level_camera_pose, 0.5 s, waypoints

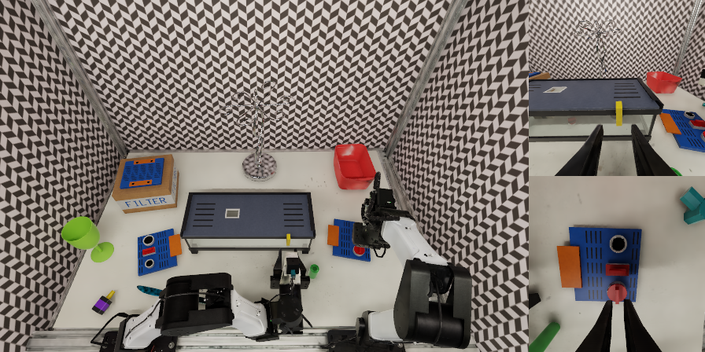R 310 816 397, 4 97 25, 99 0 -15, 16. L 63 750 327, 1 0 100, 100 1 -1, 34. Camera 889, 0 78 63, 100 1 0
R577704349504597525599500485016 L516688332501500600600501499034

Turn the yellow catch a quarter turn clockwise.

L516688332500500600600499500034
